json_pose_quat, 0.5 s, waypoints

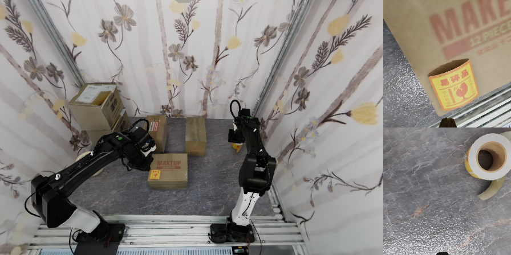R 432 -357 162, 30 1 -96, -12 -99 -5, 0. L 235 102 185, 1 -28 -96, -33 -91 26, 0. Camera -111 -86 883, 67 -2 -75, 0 -100 3
{"right": {"position": [0.432, -0.357, 0.162], "rotation": [0.016, -0.987, 0.064, -0.149], "gripper": 0.000}, "left": {"position": [0.235, 0.102, 0.185], "rotation": [0.138, 0.977, -0.162, 0.031], "gripper": 0.000}}

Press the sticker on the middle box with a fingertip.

{"right": {"position": [0.379, -0.280, 0.170], "rotation": [0.066, -0.989, 0.035, -0.129]}, "left": {"position": [0.234, 0.089, 0.186], "rotation": [0.075, 0.954, -0.285, 0.052]}}
